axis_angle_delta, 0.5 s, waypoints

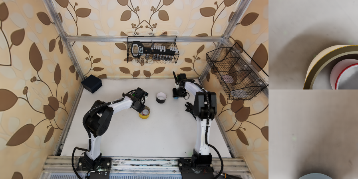R 508 -288 30, 27 0 -96, 2 -100 0, 44. L 368 22 66, 33 -27 -90, -64 -77 0, 22. Camera -138 55 888, 64 1 -77, 1 -100 -1

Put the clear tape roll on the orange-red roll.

right position: -8.9 14.2 8.1; rotation: 0.03 -0.14 0.99 22.3; gripper: 0.0
left position: -4.9 12.8 4.9; rotation: -0.13 -0.21 0.97 12.7; gripper: 2.1
